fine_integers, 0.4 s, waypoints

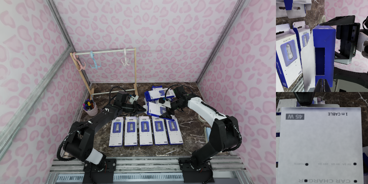R 301 -103 164, 4 74 -67, 100 -6 -1, 89. L 285 20 202, 5 -94 -35, -1 -35 94, 0. Camera -119 65 876, 64 -1 -77, -1 -100 0
30113,-10252,16420,-17891,-16714,-7816,8903,28518,2046,20154,19273,232,607,0

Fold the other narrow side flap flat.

30748,-11025,16327,-18135,-16517,-7922,8714,29822,2715,21097,18976,422,1116,0
